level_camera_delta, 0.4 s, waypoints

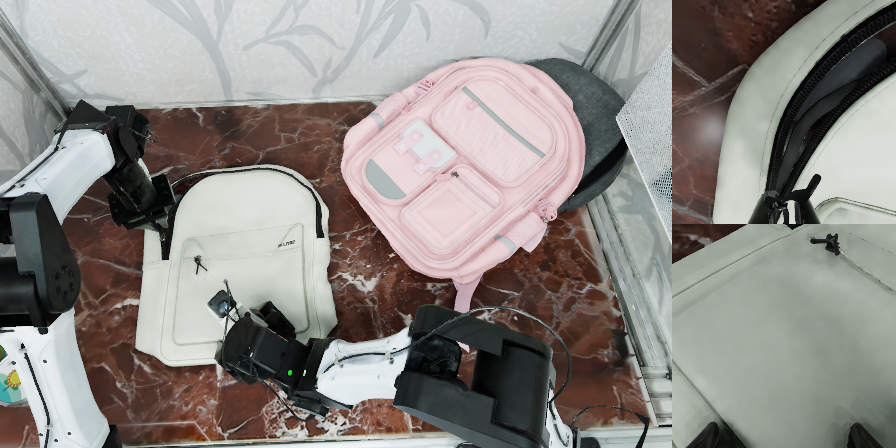R -175 760 221, -59 63 51, 66 0 75, 72. L -344 748 419, 2 100 -2, 91 -1 41, 12. Camera 789, -2 87 48, 100 2 0

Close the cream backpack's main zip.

R501506492498497497499 L495498476500480503495
